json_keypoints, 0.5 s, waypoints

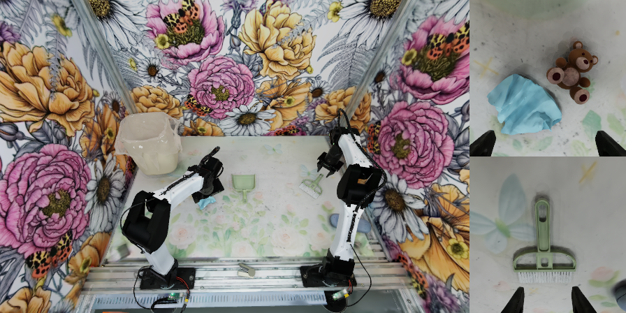R 423 -385 90, -7 7 -100, -71 -70 0, 41. L 327 172 70, 27 5 -96, 43 -90 8, 93. Camera -125 56 884, 64 -1 -77, -1 -100 0
{"right": {"points": [431.6, -392.8, 209.3, 445.2, -363.2, 89.8, 401.7, -406.1, 89.9]}, "left": {"points": [294.7, 166.5, 185.6, 351.3, 121.5, 74.4, 302.6, 222.8, 65.8]}}

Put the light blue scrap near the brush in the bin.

{"right": {"points": [431.4, -392.7, 209.4, 445.4, -362.9, 90.0, 401.3, -406.5, 90.0]}, "left": {"points": [283.2, 171.9, 176.9, 334.9, 136.0, 60.0, 284.3, 237.7, 61.6]}}
